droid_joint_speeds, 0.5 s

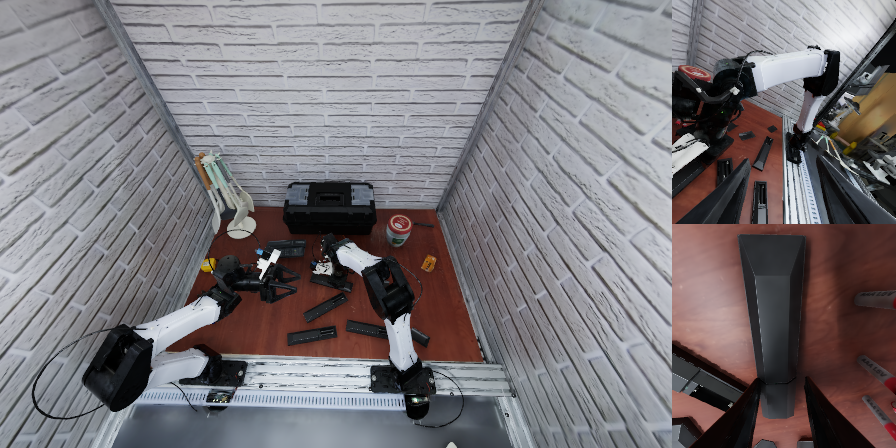R joints 33 118 83 -52 -1 -44, 333 -92 25, 3 5 -100, 97 -24 2, 46. L joints -24 70 30 38 65 -29, 206 37 259, -1 -100 -1, -86 0 51, 69. Camera -112 -102 932, 63 2 -77, 3 -100 -1

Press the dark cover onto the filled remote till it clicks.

[0.00, -0.04, 0.04, -0.08, -0.01, 0.00, 0.68, 0.00, 0.00, 0.00, 0.00, 0.00, 0.00, 0.25]
